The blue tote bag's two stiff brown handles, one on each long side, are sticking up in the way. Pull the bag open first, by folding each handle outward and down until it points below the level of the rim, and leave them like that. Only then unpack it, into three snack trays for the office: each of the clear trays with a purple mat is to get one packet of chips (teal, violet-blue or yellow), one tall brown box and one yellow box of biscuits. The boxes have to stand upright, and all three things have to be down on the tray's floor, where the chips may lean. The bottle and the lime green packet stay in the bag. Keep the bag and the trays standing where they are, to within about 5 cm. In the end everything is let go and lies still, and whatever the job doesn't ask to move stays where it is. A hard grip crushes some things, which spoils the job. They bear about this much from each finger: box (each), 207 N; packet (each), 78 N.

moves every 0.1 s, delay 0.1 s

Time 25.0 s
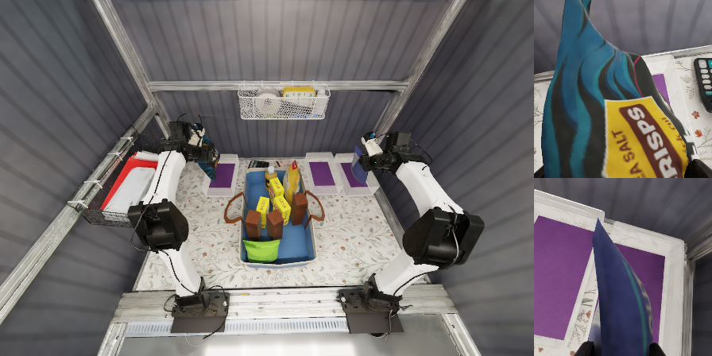C550 R605639391498569572595479522030 L425635402506568573599507486078

R507479513509501499500
R505477513509500499500
R504476511510500499500
R503475511510499499500
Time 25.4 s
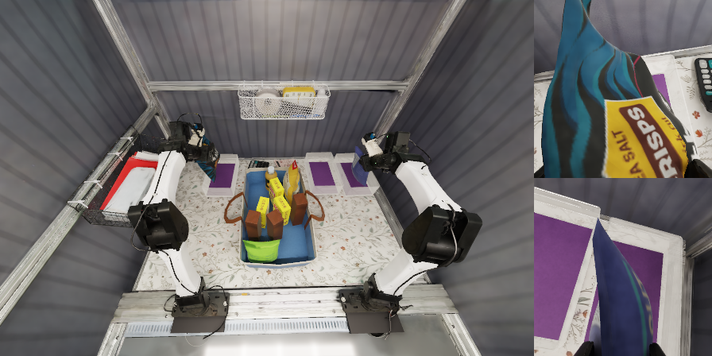C550 R606640392499570572595479521030 L425635402505568573599507486078

R503475510510499499500
R502476510510499499500
R501477509509499499500
R499481507507499499500
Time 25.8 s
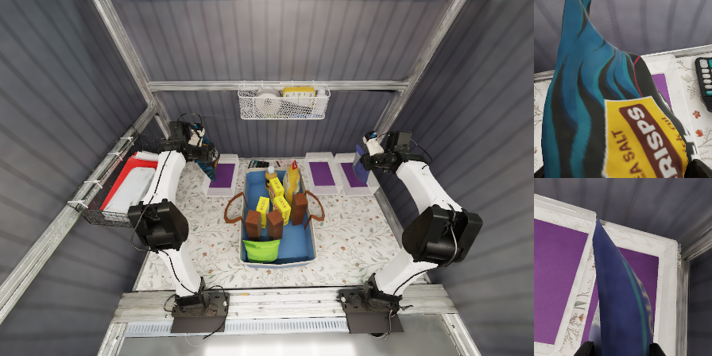C550 R607638394500568574595478520030 L425636402505568573599507486078

R499486504505499500500
R498492501
R498496499
R499497498
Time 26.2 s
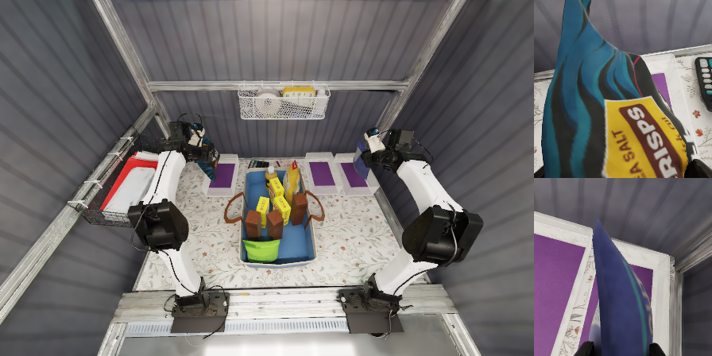C550 R607635396499564577595477520030 L425636402505568573599507486078

R499498498
R500498498
R500498498
R500498498
R500498498
R500498498
R500499498
hold
